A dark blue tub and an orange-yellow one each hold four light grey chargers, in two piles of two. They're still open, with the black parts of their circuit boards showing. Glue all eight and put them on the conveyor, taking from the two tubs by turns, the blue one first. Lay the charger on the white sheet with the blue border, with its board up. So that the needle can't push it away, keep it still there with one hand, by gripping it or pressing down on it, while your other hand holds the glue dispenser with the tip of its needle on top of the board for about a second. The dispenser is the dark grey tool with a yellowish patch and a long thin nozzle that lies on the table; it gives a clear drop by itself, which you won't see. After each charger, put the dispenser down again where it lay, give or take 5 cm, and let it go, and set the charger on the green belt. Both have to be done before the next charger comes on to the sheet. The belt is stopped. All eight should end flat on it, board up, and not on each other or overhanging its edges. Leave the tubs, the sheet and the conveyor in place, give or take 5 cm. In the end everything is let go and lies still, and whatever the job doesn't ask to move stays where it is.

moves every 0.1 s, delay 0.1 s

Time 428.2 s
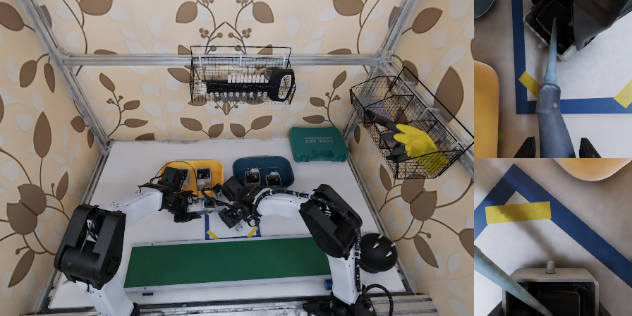C549 R491716371470590532572500569059 L465704364549585519500522402035

L480464506508502496490
L457457518508500494490
R502501500 L439452525506497493490
R502501500 L430447539506489492490
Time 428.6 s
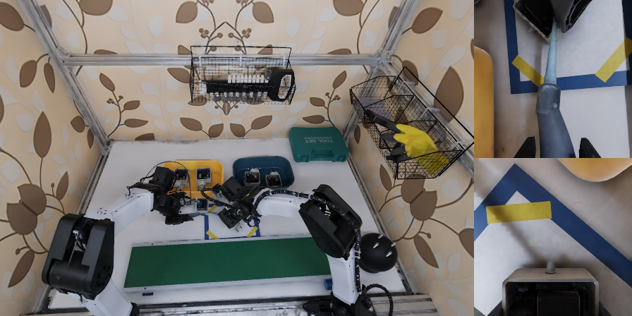C549 R491716370469590531572500570059 L453699361547587517502518402035

R502501500 L431441554509483491490
R502501500 L437450568508473490490
R502501500 L441465575504464488490
R502495501 L446482577500458486490
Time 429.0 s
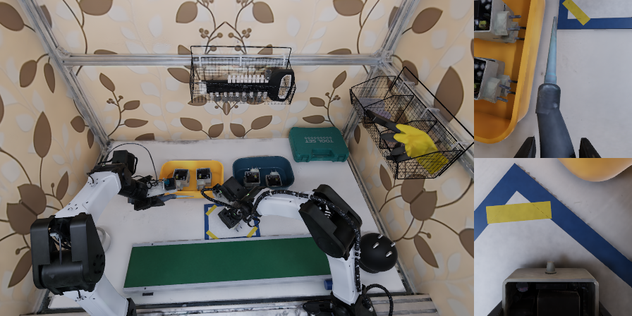C549 R491716370469590531572500570059 L428687375543586529531516406035

R502490501 L449488578499453485490
R501475501499502499490 L448486583500450485490
R500460502499504499490 L444482587502447487490
R499441504500506500490 L440484595508450490490
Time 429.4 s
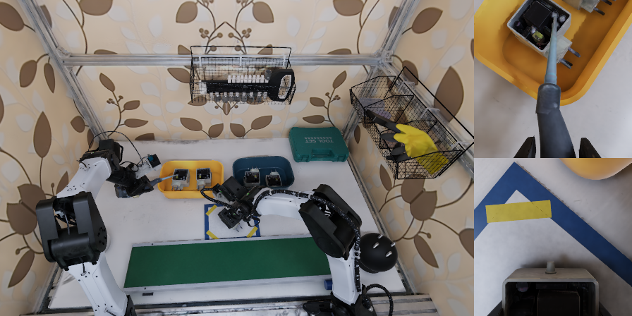C549 R492716369473592528572500569059 L416690390539585535565502424035

R496425508504508502490 L437489598512454492490
R504418505507511505490 L448510580513465494490
R516416500508513506490 L459528563513474496490
R534428491508514506490 L472534540511483497490
